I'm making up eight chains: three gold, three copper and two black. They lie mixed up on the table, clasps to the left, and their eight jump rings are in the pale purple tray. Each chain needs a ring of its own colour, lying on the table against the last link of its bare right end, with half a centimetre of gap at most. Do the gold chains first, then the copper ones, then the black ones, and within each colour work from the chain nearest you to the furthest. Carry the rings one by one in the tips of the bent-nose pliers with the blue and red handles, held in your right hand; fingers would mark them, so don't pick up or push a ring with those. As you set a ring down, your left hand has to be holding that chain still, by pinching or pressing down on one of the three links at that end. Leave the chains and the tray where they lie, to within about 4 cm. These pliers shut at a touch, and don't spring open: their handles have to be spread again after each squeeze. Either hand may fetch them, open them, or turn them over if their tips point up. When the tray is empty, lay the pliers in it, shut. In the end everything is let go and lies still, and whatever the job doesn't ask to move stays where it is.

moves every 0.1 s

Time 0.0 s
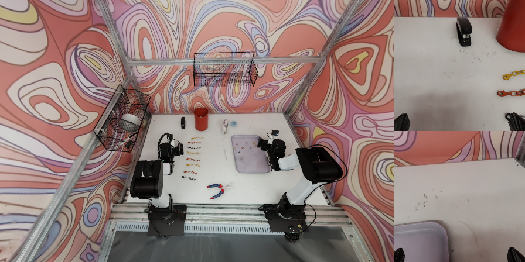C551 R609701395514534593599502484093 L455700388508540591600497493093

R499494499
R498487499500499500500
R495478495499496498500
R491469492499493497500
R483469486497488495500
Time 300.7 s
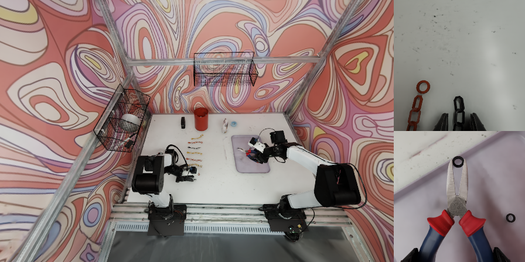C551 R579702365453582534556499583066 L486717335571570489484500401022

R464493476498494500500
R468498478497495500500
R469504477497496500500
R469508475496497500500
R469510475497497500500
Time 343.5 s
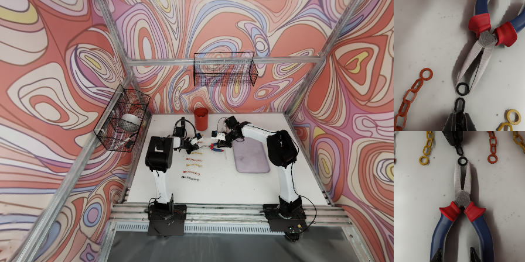C551 R528709388443582503508502600023 L493717390566570527539498408008

R504502503501500499489
R501506501501500499489
R500510499501499500491
R500513499500499500493
R499512499500499500495
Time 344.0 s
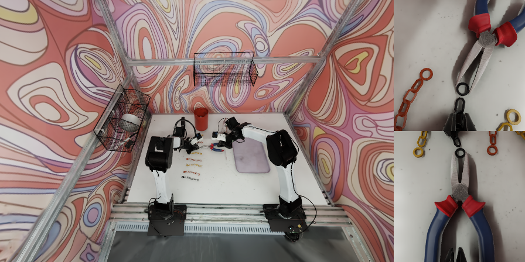C551 R529712388444583504508501600003 L493717390566570527539498408008

R498510501500500500495
R498508500
R499507500
R499509500
R499506500
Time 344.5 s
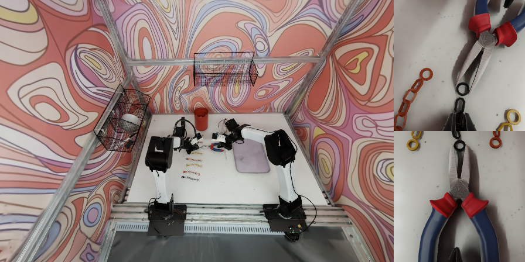C551 R529716388444583504508501600000 L493717390566570527539498408008

R498504500500500501504
hold
hold
hold
hold
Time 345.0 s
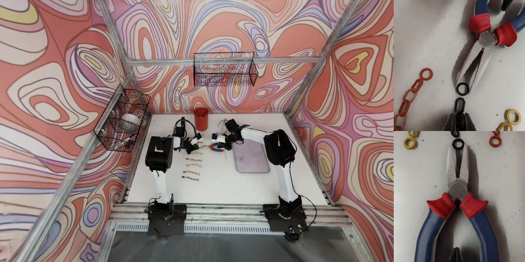C551 R528716389444582504508501600000 L493717390566570527539498408008

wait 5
R499499499500500500540
R500499499500500500540
R500499499500500500529
R500499500500500500507
hold
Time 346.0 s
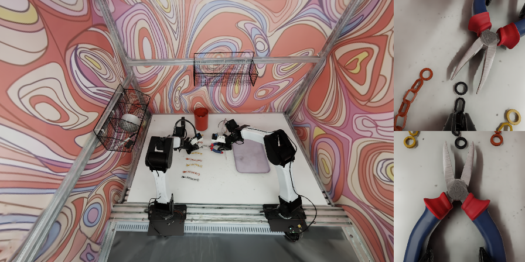C551 R528717389444583504508501600041 L493717390566570527539498408008

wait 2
R500498500500500500494
R500498500500500500494
R499483503503500502489
R497467505507500504491
R497455506508500504494
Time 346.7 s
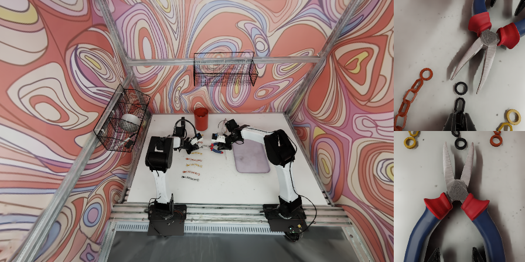C551 R528715389443582505508500600029 L493717390566570527539498408008

R496444506509500505500
R496452502506503504500
R494464498503507503500
R494477493500512501509
R492486488498515499509
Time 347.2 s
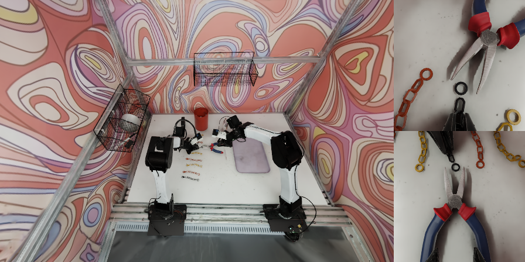C551 R528705389441580510513497599031 L493717390566570527539498408008

R490489487499517498512
R490488491500518499507
R490490493501521499508
R490492494502524499505
R492493499504519500500
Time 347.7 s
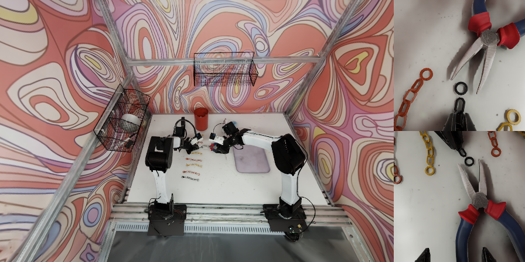C551 R524708379448584515534505594047 L493717390566570527539498408008

R495492505505514501500
R499493515507506502500
R502496518507500502500
R502501515507498502500
R501507512505498501500
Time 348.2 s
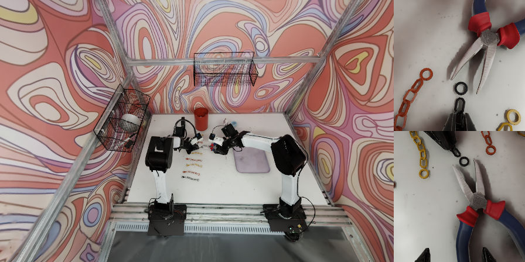C551 R524709380449584520539503592047 L493717390566570527539498408008

R499512508504498501500
R498514505503498501500
R499510504503498501500
R498507505503499501500
R498506506504499501500
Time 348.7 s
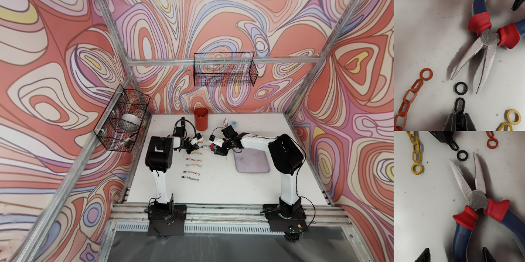C551 R524713381448583520539502592047 L493717390566570527539498408008

R498509505503499501500
R499511504
R499508504
R499504504503499501500
R499501505503499501500
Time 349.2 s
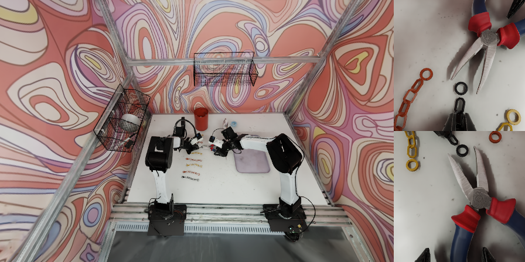C551 R524716381448583520539502592047 L493717390566570527539498408008

R499500505503499501500
R499500505503499501500
R499500504
R500501504
R500501502
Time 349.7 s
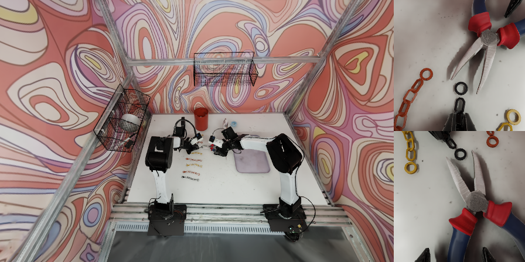C551 R524716382447582521538501592047 L493717390566570527539498408008

hold
hold
hold
hold
R500501499499500499492
R500501499500500499492
